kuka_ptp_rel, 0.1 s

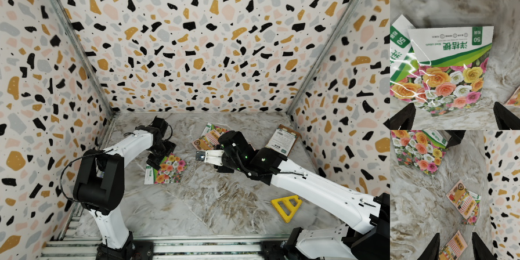R joints 47 84 70 -34 12 -47, 299 -31 221, 60 35 -72, 79 -12 61, 40. L joints -15 107 77 -49 5 -71, 366 190 73, 15 -14 -98, 81 -55 20, 94. Camera -55 61 795, 64 -2 -77, -1 -100 1

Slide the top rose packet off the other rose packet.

R: GRIP(40.2)
L: PTP_REL {A1 -0.27, A2 0.30, A3 0.26, A4 -0.15, A5 -0.19, A6 -0.17}
L: GRIP(94.8)
